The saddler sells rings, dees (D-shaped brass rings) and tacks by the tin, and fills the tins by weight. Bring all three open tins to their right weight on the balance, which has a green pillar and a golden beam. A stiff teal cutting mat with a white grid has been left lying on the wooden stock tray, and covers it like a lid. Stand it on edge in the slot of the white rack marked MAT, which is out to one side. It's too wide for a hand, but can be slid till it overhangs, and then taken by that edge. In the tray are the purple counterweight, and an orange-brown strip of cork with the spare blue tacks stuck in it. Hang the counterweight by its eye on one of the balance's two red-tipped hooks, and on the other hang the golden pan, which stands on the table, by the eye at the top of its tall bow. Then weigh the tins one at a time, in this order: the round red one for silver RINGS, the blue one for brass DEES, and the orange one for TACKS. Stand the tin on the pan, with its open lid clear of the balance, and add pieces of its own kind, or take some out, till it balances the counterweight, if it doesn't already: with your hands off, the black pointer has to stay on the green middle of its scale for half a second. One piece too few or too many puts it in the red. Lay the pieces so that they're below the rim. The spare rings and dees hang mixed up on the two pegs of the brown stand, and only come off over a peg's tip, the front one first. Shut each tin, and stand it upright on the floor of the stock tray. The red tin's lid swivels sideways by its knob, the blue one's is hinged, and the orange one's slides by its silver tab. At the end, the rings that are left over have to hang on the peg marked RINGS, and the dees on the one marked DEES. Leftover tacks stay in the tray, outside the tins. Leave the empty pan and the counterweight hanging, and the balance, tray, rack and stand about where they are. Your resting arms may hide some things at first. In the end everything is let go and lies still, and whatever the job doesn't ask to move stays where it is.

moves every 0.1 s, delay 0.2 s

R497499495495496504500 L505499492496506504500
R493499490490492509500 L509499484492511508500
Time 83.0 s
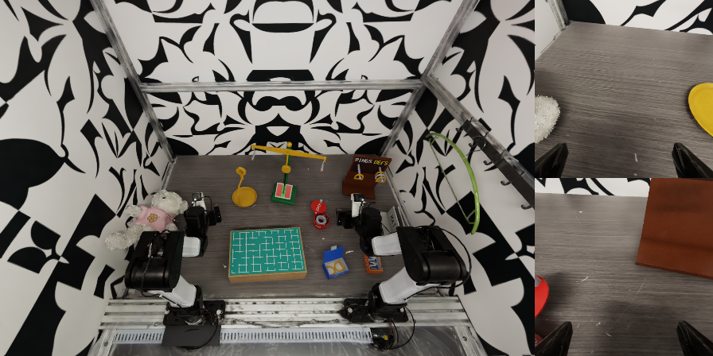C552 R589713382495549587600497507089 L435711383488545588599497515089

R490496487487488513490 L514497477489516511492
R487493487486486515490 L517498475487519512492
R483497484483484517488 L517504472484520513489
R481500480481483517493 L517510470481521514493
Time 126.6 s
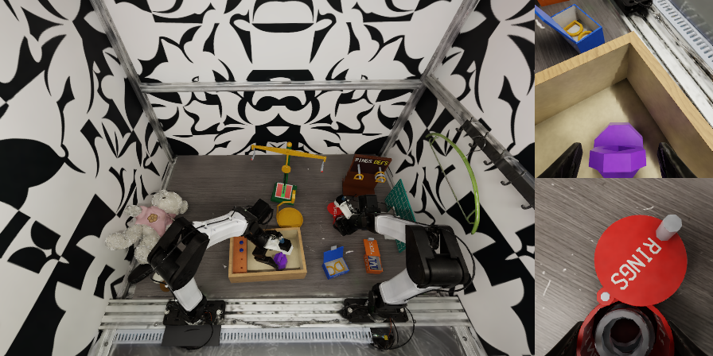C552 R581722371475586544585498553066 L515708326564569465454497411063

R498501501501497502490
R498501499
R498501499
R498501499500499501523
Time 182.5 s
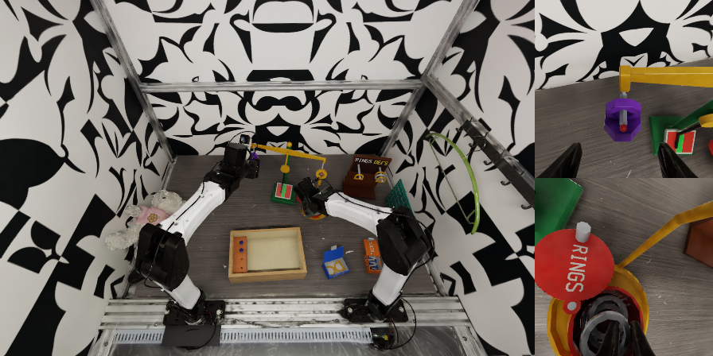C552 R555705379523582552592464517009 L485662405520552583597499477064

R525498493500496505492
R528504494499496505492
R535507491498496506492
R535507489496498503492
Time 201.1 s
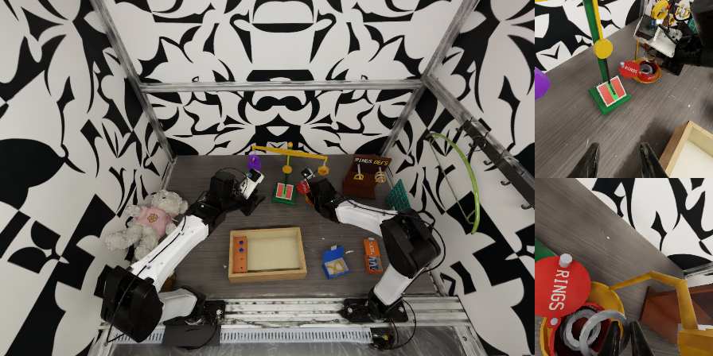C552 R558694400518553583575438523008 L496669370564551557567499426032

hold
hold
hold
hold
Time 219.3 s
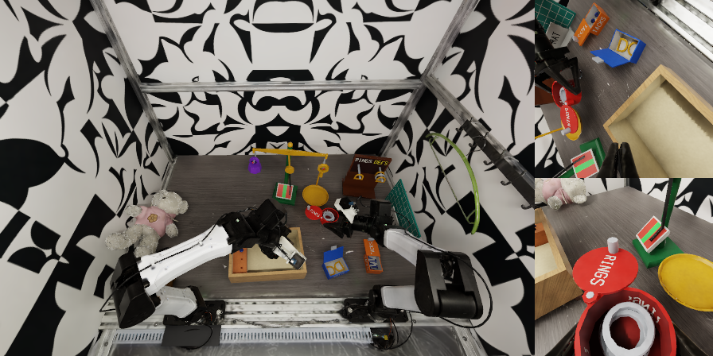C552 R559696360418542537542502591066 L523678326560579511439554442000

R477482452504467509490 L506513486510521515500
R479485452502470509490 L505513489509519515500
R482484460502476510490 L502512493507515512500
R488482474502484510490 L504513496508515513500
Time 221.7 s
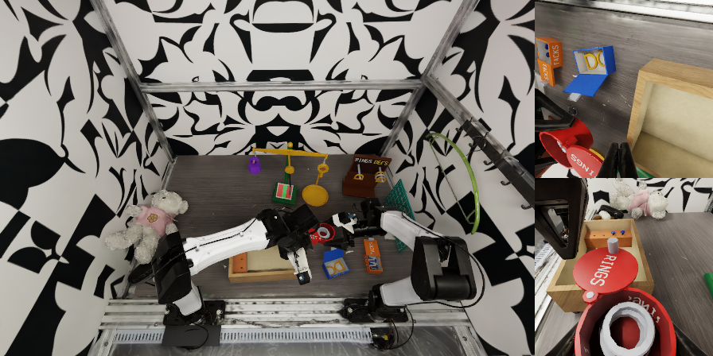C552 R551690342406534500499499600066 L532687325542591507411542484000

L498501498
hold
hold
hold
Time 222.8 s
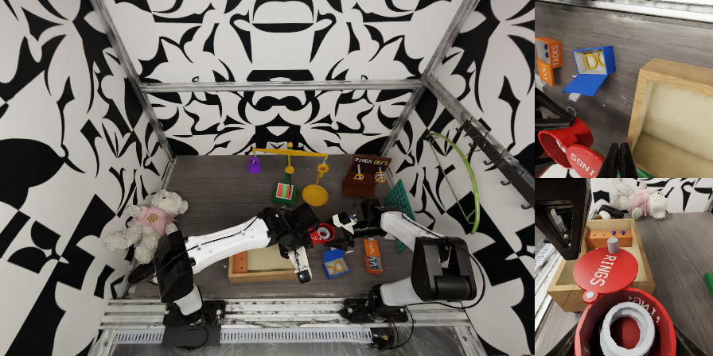C552 R551691342406534500499499600066 L533688329541591506411541483000

L499499524
L502499525
L505500525
L509500524
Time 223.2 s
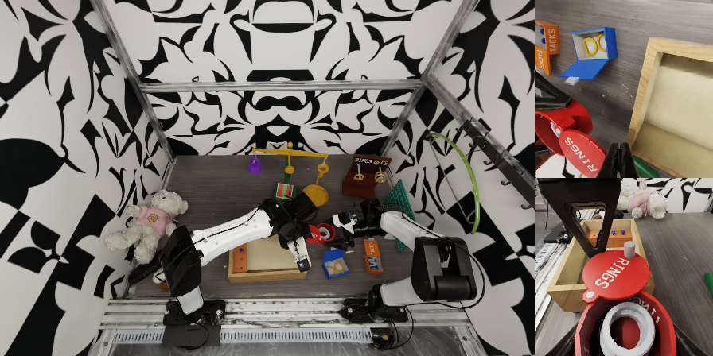C552 R551691342406534500499499600066 L533687337541591507411541481000

L511501522
L513501520
L515500519
L517500515
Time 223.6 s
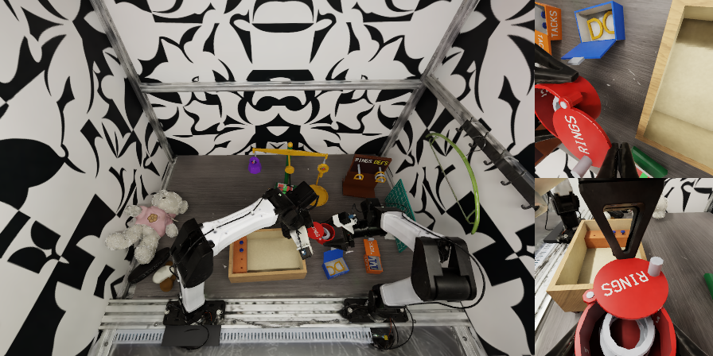C552 R551691342406534500499499600066 L536687344541591507411542482000

L517501512
L513502507
L511502504
L509502502
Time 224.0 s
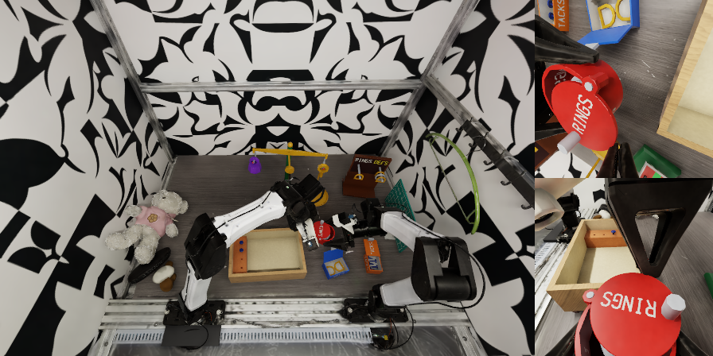C552 R551691342406534500499499600066 L541687349542591507411542483000

L512502502
L512501502
L512501502
L513501501
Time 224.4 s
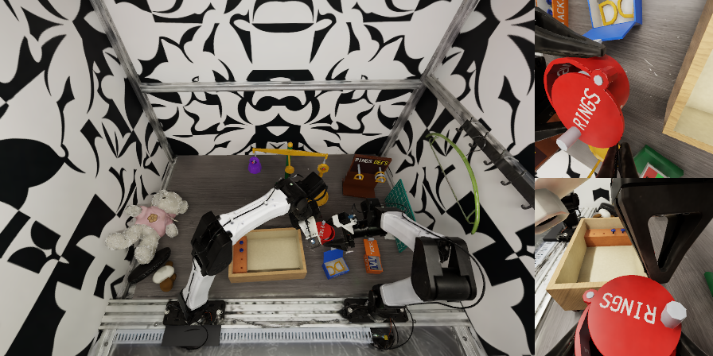C552 R551691342406535500499499600066 L542687351540592506410540482000

L515501501
L514501500
L511502497
L509502496
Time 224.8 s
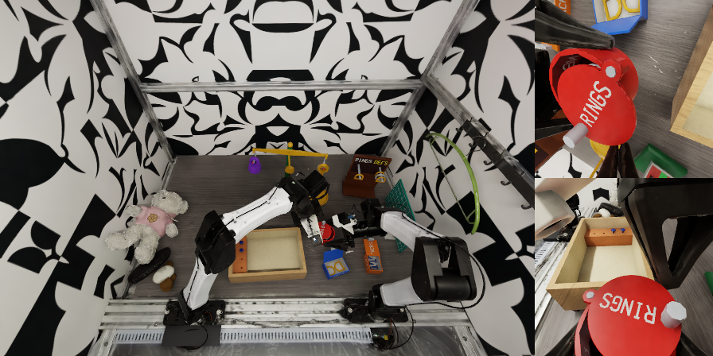C552 R551691342406535500499499600066 L544687353540591507410541482000

L508502495
L508502495
L507503495
L506503494
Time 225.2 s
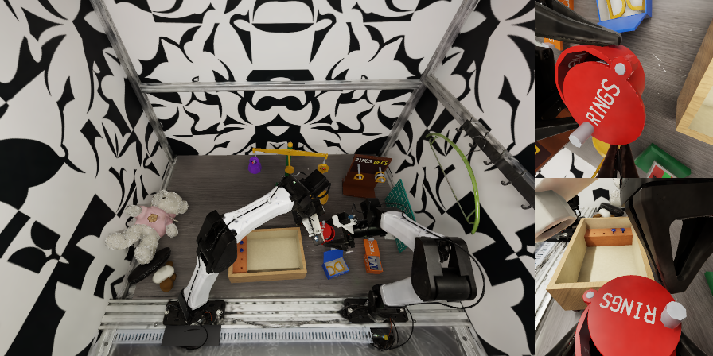C552 R551691342406535500499499600066 L545687353541591507411541482000

L506503495
L505503495
L505503495
R500499502 L504502495
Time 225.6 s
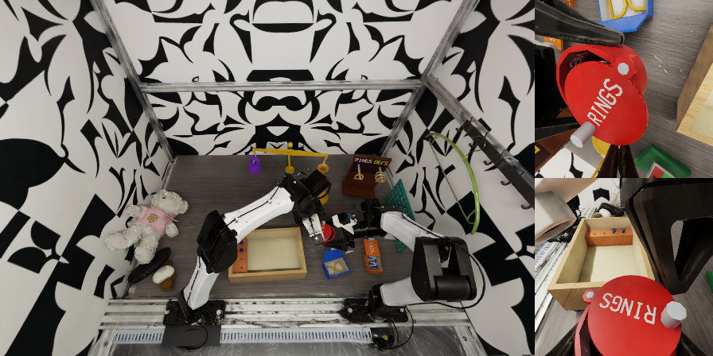C552 R551691341406535500499500600066 L545687353540591507411541481000

R500499502 L504502496
R500499502 L503502496
R499499502 L503502496
R499499502 L502502496
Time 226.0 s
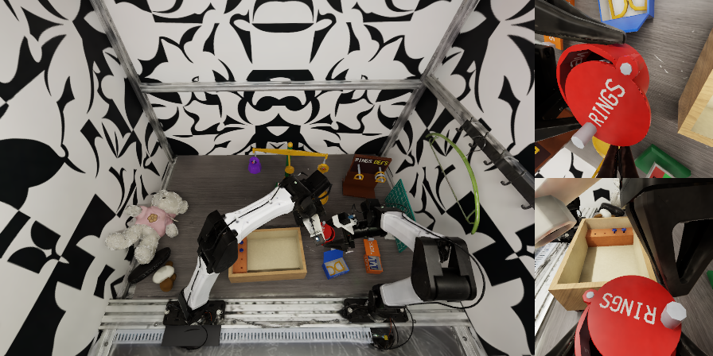C552 R551691341406535499499500600066 L546687353541591508411541481000

R500499502 L501502495
R500499502 L500502495
R500499502 L500502495
R499499502 L496495497
L493489498
L487480500
L480472502
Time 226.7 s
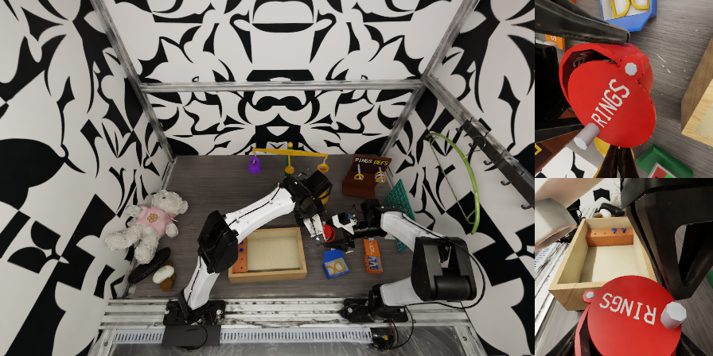C552 R551691341406535499499500600066 L546687353541591508411542482000

R501507513499501497490 L467471506497494499514
R502514523495502494490 L454473512496486499506
R502516523494502493490 L453475515498484500500
R500520528493503491490 L452472521500480499504
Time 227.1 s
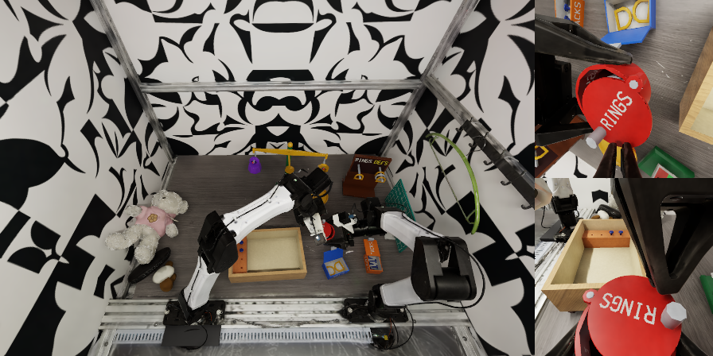C552 R551691345406533501500496600066 L544683350542591502411542480008

R499523531493503489490 L456474521500479498509
R497526538492504488490 L455479519499478499506
R500523528493504489490 L463482518500482499500
R494522526494506490490 L464483519501482499511
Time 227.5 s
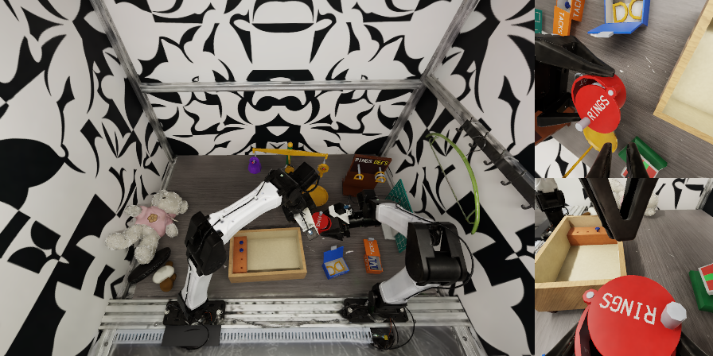C552 R550694356407536502502498600066 L535679352543590504416541465011

R487522527495507491490 L464485518500481499511
R481524535495509492490 L460486519500479499505
R487521531495508492490 L466484519502482498500
R483519530497510493490 L468484519502481498510
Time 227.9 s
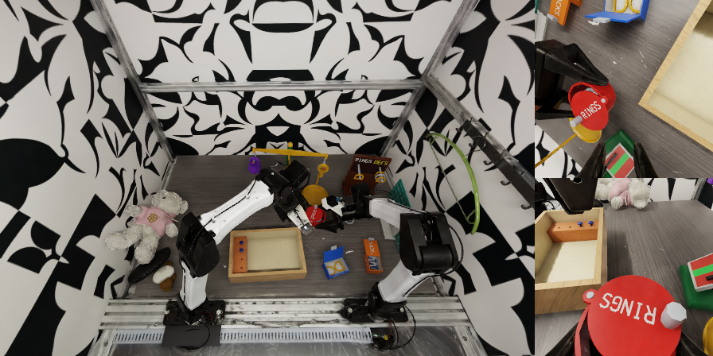C552 R545698363408540503504502600066 L529679354542591505421539452022

R476518530499511494490 L468486519502480498511
R468520530500512494490 L465489520501478498506
R477522523499511494490 L468488520502481498500
R479528519500514496490 L469488520502481498511
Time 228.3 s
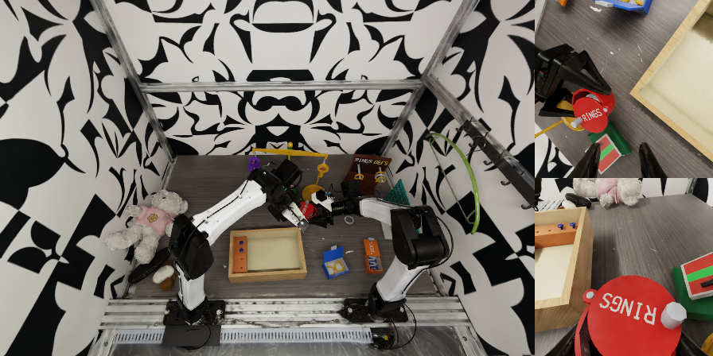C552 R537700369409541507508502600066 L523679355541591507429537440032

R478532517502516497490 L470489519502480498511
R472536516504518498490 L467492519501478498506
R479526516504515498490 L471489518503482498500
R491520520506513498490 L470490519503478498510
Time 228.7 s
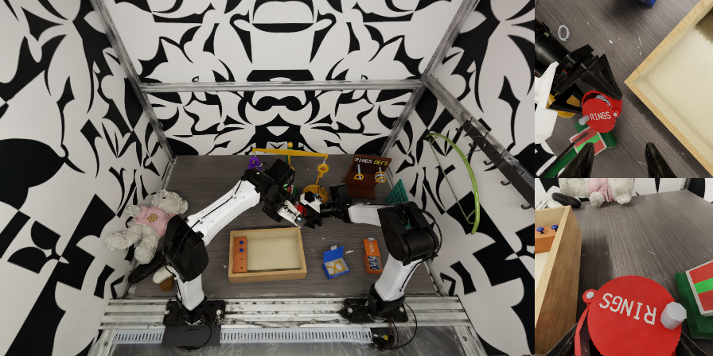C552 R528708369410541511515505599066 L519681357541591509439535429042

R502516524507512499490 L468492520501474498510
R506521522506511498490 L464495520500470498516
R507527516504509497490 L463496523500467498511
R507526514503509496490 L465495522500466498516
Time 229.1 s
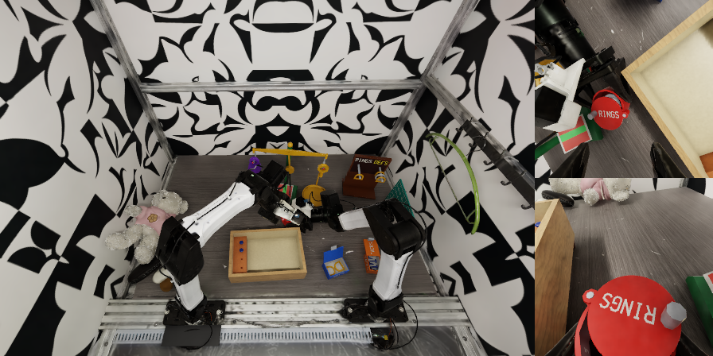C552 R523713370409539515518503598066 L515683358541591511453531418056

R507523514504508496490 L467494522501466498511
R507517514504508496490 L471490521503473499506
R507516514504508496490 L472490521503473499511
R507515513504508496490 L473490521503473499511
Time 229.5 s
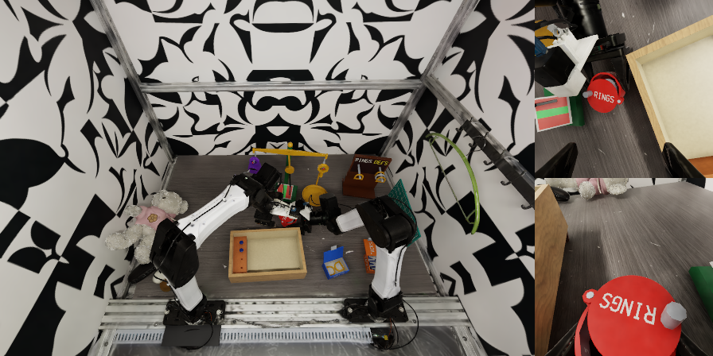C552 R523718371409539516518504598066 L510686358540591513475525406072

R508515512503508496490 L473491520503475500506
R508516512503508496490 L472490519502473500507
R508515511502508495490 L472489520502470500507
R508514511502508495490 L472490519501467499500
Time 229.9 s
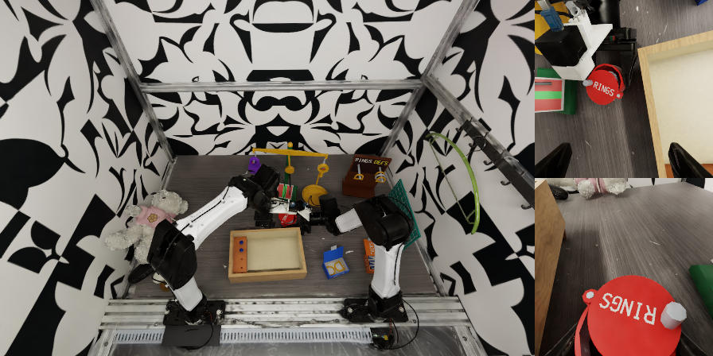C552 R523719371409538516518502598066 L509687359539591516492520402085

R508513511502508495490 L472490519501465499500
R508513511502508495490 L473489518501464499500
R508513511502508495490 L475488518500464499500
R508512511502508496523 L476487517500464499500
